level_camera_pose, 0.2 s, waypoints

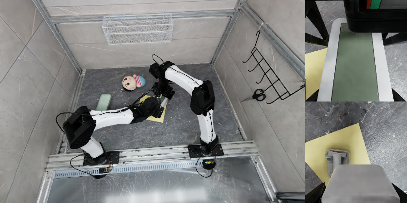R 60 748 520, 0 100 -1, 86 -1 -51, 91. L 21 751 449, 38 66 65, 86 0 -51, 74. Camera 871, 0 84 54, 100 0 0
R515687380500600499586499449091 L505688362538566565586500449074

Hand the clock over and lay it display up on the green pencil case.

R517686382501600499586498449091 L503686359538566565586500450033
